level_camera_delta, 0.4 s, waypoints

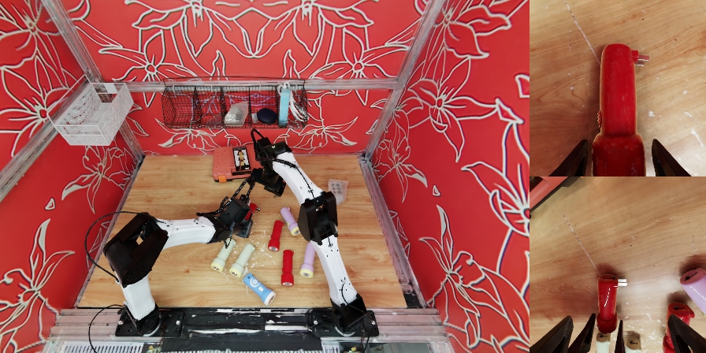R -12 762 564, -20 98 8, 92 22 -32, 91. L -96 848 467, 22 81 55, 93 -1 -36, 57. Camera 882, -1 77 64, 100 1 0

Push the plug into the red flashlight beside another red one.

R500500500500500500499 L499513500498499502471
